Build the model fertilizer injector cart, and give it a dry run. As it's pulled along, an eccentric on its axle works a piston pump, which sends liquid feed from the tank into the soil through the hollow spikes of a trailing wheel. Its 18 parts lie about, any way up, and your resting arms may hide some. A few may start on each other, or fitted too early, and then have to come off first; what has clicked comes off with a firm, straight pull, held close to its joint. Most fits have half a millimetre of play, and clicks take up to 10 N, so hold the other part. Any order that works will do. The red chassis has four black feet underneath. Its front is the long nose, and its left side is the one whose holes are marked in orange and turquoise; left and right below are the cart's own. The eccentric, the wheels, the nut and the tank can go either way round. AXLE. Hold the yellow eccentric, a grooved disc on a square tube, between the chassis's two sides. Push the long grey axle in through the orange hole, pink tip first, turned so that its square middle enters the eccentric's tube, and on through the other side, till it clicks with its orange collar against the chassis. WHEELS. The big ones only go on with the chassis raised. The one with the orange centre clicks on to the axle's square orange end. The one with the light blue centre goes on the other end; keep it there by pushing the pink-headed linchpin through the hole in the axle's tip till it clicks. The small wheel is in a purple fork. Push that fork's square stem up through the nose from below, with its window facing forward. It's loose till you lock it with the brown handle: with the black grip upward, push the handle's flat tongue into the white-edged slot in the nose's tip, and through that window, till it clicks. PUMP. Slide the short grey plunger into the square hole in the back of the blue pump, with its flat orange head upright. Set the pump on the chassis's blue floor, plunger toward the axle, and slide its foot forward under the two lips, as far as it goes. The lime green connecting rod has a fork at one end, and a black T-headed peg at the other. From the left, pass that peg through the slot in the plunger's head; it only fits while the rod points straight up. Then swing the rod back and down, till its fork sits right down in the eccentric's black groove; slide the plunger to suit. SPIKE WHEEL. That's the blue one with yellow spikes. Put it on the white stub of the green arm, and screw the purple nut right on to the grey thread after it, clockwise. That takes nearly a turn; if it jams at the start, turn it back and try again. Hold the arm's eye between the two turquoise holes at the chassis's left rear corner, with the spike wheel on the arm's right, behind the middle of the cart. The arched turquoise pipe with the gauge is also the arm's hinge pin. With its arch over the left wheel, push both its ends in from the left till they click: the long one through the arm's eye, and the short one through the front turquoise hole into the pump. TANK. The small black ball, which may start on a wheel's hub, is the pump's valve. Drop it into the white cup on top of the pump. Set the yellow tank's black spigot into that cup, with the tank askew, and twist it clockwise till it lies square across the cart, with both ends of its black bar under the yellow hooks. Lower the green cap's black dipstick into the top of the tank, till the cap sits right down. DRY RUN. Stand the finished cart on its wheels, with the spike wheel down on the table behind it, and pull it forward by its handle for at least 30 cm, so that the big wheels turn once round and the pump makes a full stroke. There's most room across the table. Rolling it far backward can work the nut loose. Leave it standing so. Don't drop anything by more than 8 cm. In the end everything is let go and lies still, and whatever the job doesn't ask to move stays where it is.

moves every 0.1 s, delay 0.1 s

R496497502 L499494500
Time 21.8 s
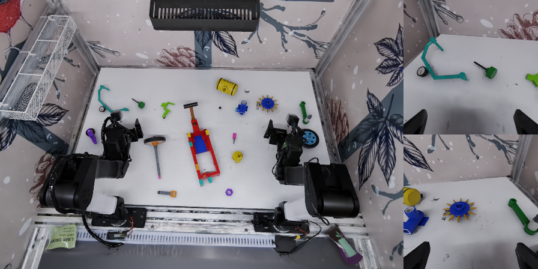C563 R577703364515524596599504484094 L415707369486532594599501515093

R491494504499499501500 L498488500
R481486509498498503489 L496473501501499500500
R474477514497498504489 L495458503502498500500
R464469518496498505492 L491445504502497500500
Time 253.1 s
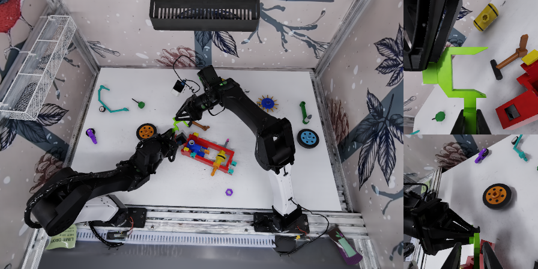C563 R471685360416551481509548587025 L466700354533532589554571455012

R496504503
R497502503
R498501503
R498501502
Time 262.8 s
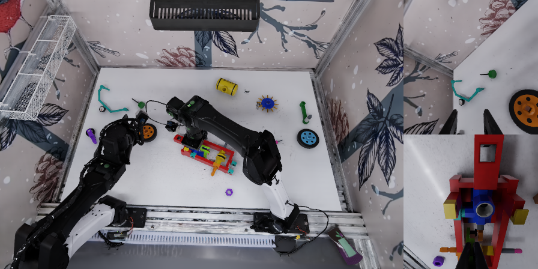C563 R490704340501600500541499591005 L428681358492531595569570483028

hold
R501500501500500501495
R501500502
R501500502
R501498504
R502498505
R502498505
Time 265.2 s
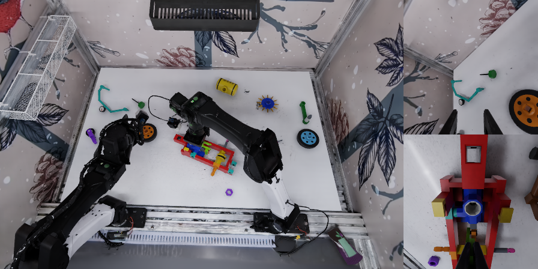C563 R491703343500600500541500591005 L428681358492531595569570483028

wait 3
R501501502
R501501503
R502501505
R502500506
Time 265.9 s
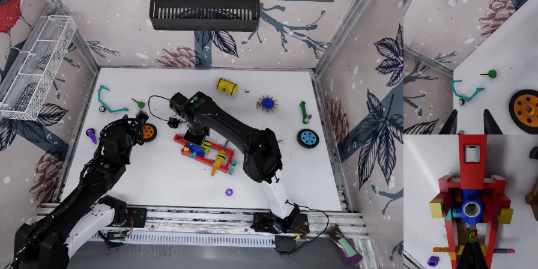C563 R491703344500600500541500591005 L428681358492531595569570483028

R501500504
R501500503
R501500503
R501500503
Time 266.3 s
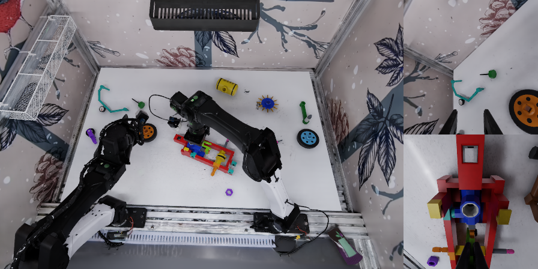C563 R491703344500600499541501591005 L428681358492531595569570483028

R501500503
R501500503
R501500503
R501500503
R501500503
R501500503
R501500503
R501500503
R501500502
R501500502
R501500502
R501500502
R501500502
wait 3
R503499500502501503495
R505499499503501506495
R506495497505501511495
R506493497506501514495
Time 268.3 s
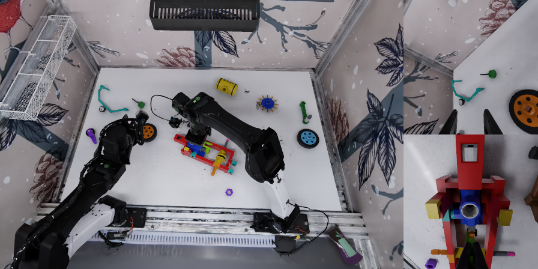C563 R492704344495600502541500591005 L428681358492531595569570483028

R507493496507500516495
R508493496507500517495
R508493495507499518495
R508493495507499519495
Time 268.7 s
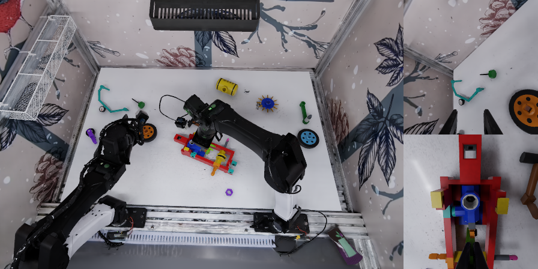C563 R495703342479597510541499591005 L428681358492531595569570483028

R508494495507499519495
R507494495507499519495
R507495494507499519495
R507496494507499519495
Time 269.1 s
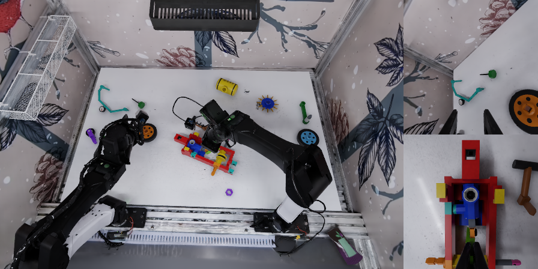C563 R499702341461590519542499591005 L428681358492531595569570483028

R507496494507499519495
R507497493507499519495
R507497493507499519495
R507498493507498519495
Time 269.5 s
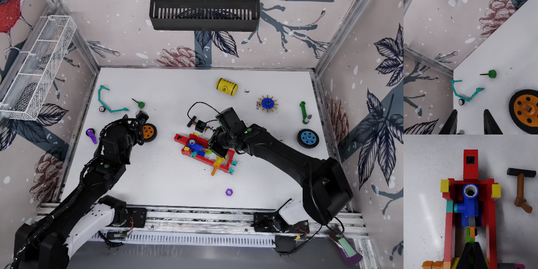C563 R503702339445579526542499591005 L428681358492531595569570483028

R506499494507498519495
R506499494507498520495
R506500494507498520495
R506500494507498520495
